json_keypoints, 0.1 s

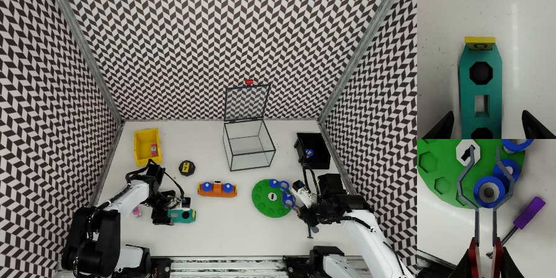R 166 -285 95, 25 13 -96, 47 -88 0, 28. L 187 213 49, -6 -36 -93, -100 5 5, 78. Camera -117 62 886, 63 1 -77, 0 -100 -1
{"right": {"points": [136.0, -301.1, 210.6, 154.3, -263.9, 95.5, 176.8, -306.5, 95.4]}, "left": {"points": [194.1, 256.3, 160.3, 138.2, 215.5, 50.8, 235.8, 211.0, 46.3]}}

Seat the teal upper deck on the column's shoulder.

{"right": {"points": [135.9, -301.1, 210.7, 154.2, -263.7, 95.5, 176.9, -306.7, 95.5]}, "left": {"points": [197.0, 255.5, 147.2, 145.0, 213.6, 36.1, 242.8, 209.3, 35.1]}}
